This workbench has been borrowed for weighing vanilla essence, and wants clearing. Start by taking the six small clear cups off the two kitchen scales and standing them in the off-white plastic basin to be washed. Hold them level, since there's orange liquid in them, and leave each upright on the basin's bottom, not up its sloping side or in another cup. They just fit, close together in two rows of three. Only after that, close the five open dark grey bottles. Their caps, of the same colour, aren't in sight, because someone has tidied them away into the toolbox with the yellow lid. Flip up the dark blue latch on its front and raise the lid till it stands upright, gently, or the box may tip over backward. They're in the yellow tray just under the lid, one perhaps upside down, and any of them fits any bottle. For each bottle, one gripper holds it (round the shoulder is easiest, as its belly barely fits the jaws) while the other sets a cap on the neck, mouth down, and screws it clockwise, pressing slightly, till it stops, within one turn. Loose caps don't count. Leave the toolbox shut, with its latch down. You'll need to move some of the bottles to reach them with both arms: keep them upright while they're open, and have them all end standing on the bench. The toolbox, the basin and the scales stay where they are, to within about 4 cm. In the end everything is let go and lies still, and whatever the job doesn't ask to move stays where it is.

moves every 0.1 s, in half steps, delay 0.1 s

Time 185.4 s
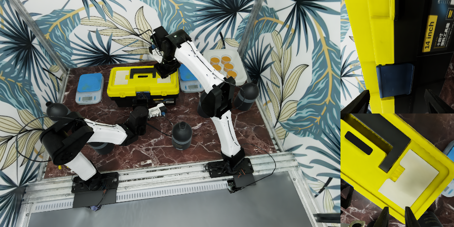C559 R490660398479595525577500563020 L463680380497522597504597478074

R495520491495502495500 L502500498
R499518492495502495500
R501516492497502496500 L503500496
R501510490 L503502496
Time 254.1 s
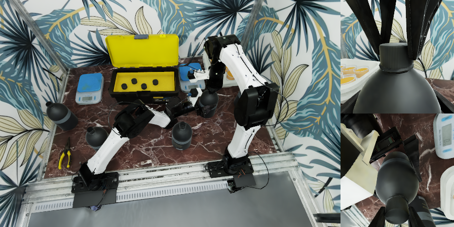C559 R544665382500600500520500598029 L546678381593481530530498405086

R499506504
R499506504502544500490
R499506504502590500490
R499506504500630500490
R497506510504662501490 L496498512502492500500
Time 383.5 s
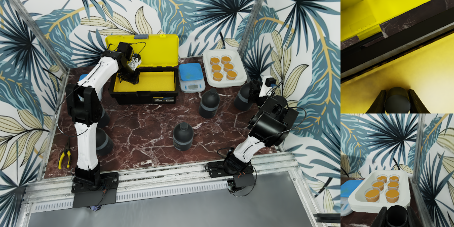C559 R596668394487498599599501513025 L447686415515593533592499461029

L499492504
R500456498 L499448504
R503410496 L499406506
R503412496 L501420504
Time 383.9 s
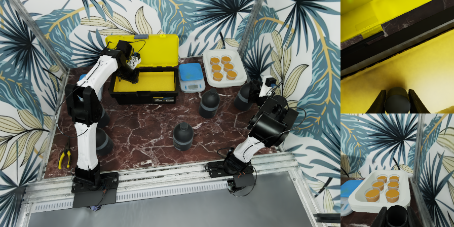C559 R596667394487501599599504513025 L447675416515592536592500461029

R502418500507500495490 L499482494494500501490
R503432504513500490490 L496556481479500505490
R503442504514500488490 L496570481477500507490
R506432503520500484490 L499558494483500504490
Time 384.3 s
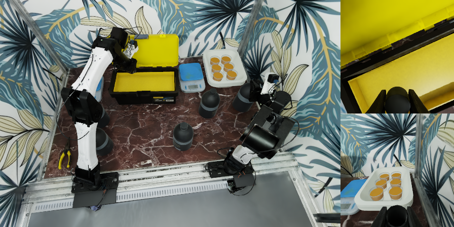C559 R596666393487507599599510513025 L447666416516590540592501461029

R506424503523500481490 L500554500487500504490
R503422504525500481490 L500548502490500503490
R502428502523500481490 L500532500494500501490
R500448500518500486490 L502512502
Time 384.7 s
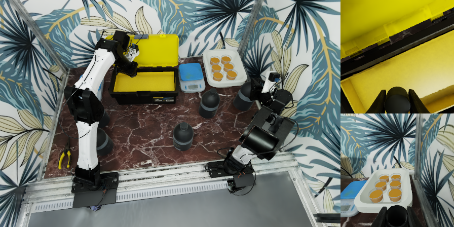C559 R596662394487504599599507513025 L447672415514593534592500462029

R500472500509500491490 L501498504
R500492500 L503492508
L501492506
L501494504
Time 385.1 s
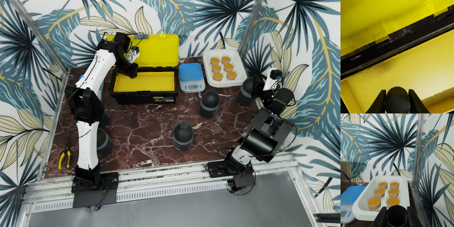C559 R596657394487499599599501513025 L447674415514593533592500462029

L502494502
L502496502
L500496500
L500496500
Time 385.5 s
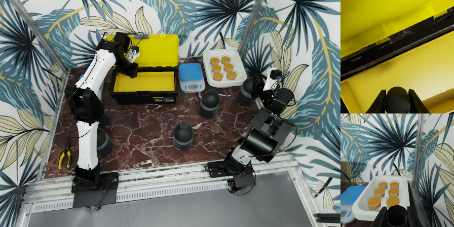C559 R596657394487499599599501513025 L447674415514593534592500462029

L500496500
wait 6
R487478488500496502490
R475454479500492502490
R462430469500490502490
R473446478500492502490
R474456481495492505490
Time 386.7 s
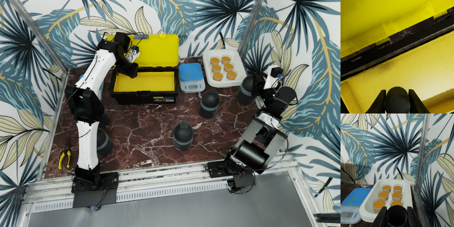C559 R591645390482494598598496518025 L447674415514593534592500462029

R476472481489490511490
R469468476484490512490
R476474481489492511490
R474466481491492509490
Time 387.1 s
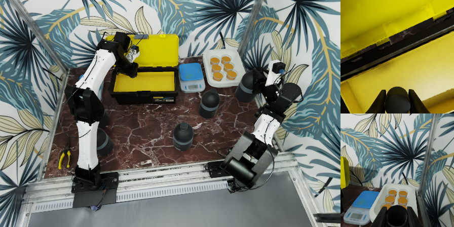C559 R586637386478495597597497522025 L447673415514593534592500462029

R474466482489492511490
R471460478486490512490
R478472483489492511490
R476468483491490509490
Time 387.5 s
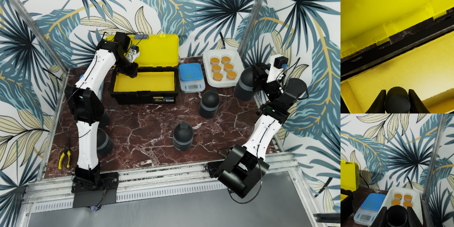C559 R581628382473495596596496527025 L447673415514593534592500462029

R476470483488490513490
R473460478486490512490
R480470483489494511490
R474468482489492511490
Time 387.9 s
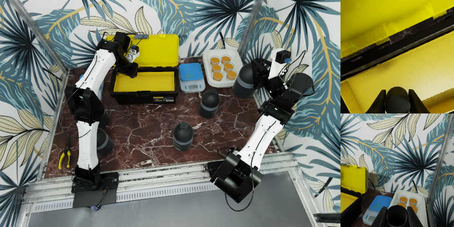C559 R575616378467495594594494533025 L447673415514593534592500462029

R470472484486492512490
R464468483484490514490
R473480490486492512490
R459486491486490512490
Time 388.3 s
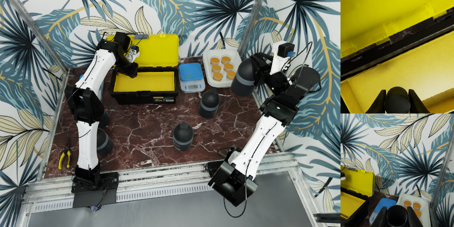C559 R569607373463495593593494536025 L447673415514593534592500462029

R450494494484492514490
R444492495484492514490
R440496494486498512490
R442504498487502508490
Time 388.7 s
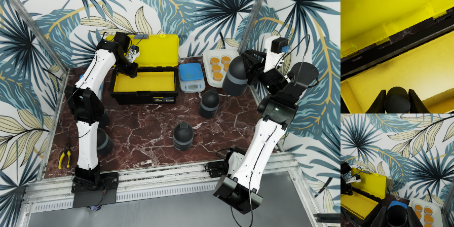C559 R557601369454494589589496546025 L447673415514593534592500462029

R441514506485506508490
R473522519483512508490
R477524525485518504490
R476526531488522502490
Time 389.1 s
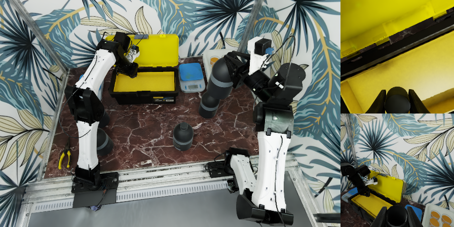C559 R544600364449495586586499551025 L447673415514593534592500462029

R450522526492518501490
R469516522494516501490
R474514527496522499490
R472512533496526499490
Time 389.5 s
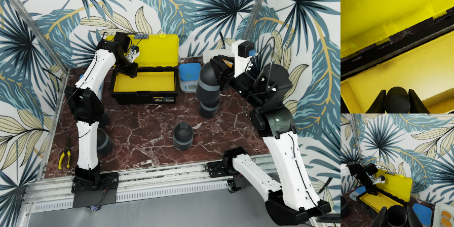C559 R534602363447497585585501553025 L447673415514593534592500462029

R442510527498518500490
R456508527498514502490
R460498529502520502490
R454488526507520505490
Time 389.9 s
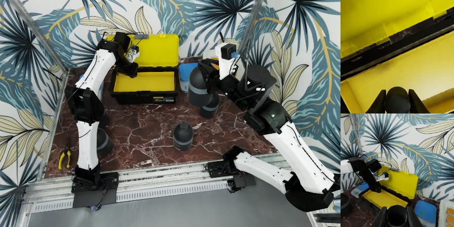C559 R524606363445503584584500555025 L447673415514593534592500462029

R432480513509514507490
R418478507509508511490
R422482512508510513490
R422484514508512513490
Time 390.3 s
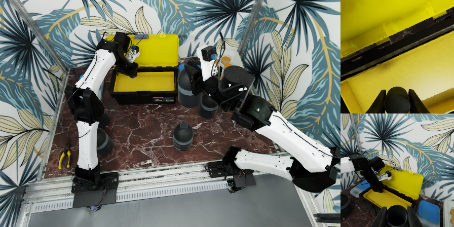C559 R512608362445505584584498555025 L447673415514593534592500462029

R450480514508512513490
R448488511506508513490
R442496509506506513490
R423506504507504511490
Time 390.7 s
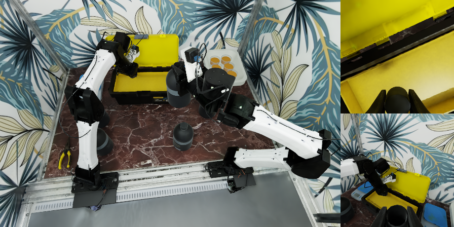C559 R501608363448502585585498552025 L447673415514593534592500462029

R433508503505502509490
R433522503503500508490
R437532506503500508490
R425544506503500508490
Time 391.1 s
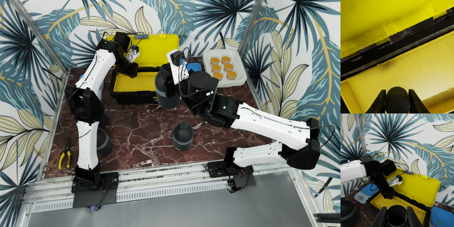C559 R491610363446500584584499554025 L447673415514593534592500462029

R435542504
R435550502501496504490
R437550500501496506490
R429554501503496508490
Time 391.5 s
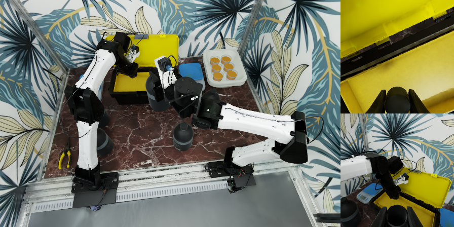C559 R482617363444501583583499556025 L447673415514593534592500462029

R439546500501496506490
R440552498501496506490
R438550498501496506490
R428554497503494508490
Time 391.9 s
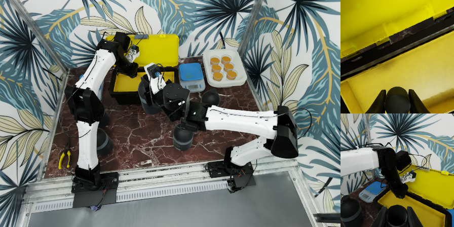C559 R473624364443501582582498557025 L447673415514593534592500462029

R442548496501494508490
R442552494501494506490
R440550494501494508490
R428556495503492510490
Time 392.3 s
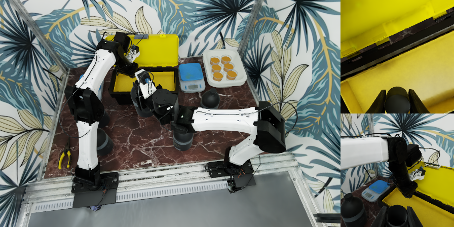C559 R464632364441501581581498559025 L447673415514593534592500462029

R442546492501494508490
R442544492501494508490
R441534492503494510490
R428536493502492514490
